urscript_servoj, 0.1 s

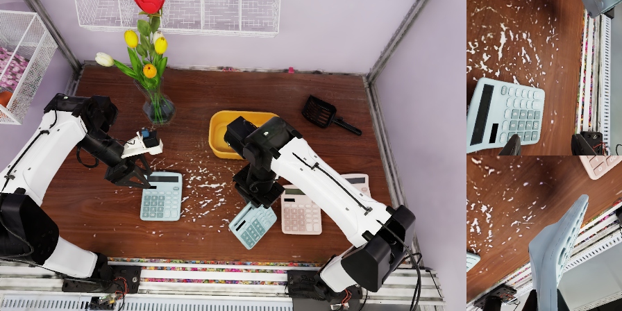R joints 43 96 92 -92 -12 83, 173 -91 183, -23 9 -97, -66 -74 9, 14. L joints -5 95 81 -91 38 75, 232 179 177, -27 -60 -75, -90 -12 43, 45. Camera -19 -35 840, 44 -1 -90, 2 -100 2
servoj([0.7433, 1.6800, 1.5992, -1.6127, -0.2017, 1.4573]) # right
rq_move(215) # right
servoj([-0.0855, 1.6499, 1.4079, -1.5957, 0.6690, 1.3048]) # left
rq_move(131) # left

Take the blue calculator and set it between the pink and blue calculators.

servoj([0.6743, 1.7776, 1.6475, -1.5715, -0.3746, 1.5903]) # right
rq_move(255) # right
servoj([-0.2186, 1.5580, 1.3882, -1.3908, 0.6453, 1.0424]) # left
rq_move(128) # left
